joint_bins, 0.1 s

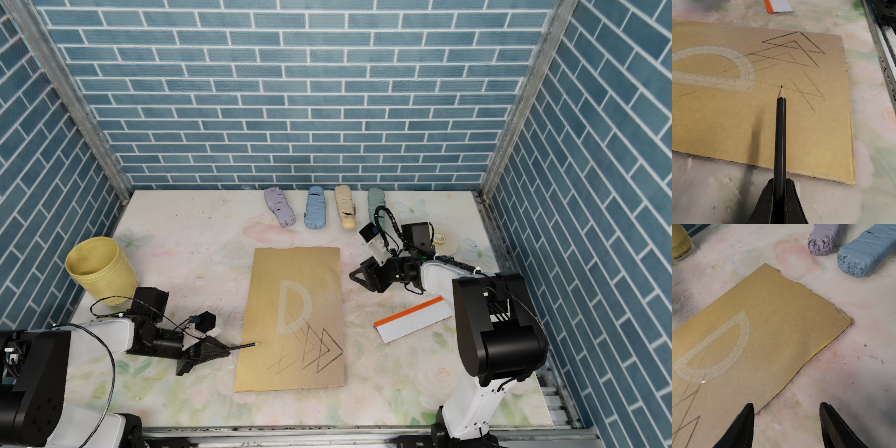R joints 7 98 53 -5 -42 -23, 380 -147 91, 38 71 -59, 76 -60 -24, 46. L joints -2 82 26 -21 56 71, 200 160 48, 8 -83 -55, -99 -15 8, 7. Camera -140 -72 862, 66 -2 -75, -2 -100 1

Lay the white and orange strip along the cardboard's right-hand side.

129 121 128 116 143 151 206 121 125 139 114 120 103 0
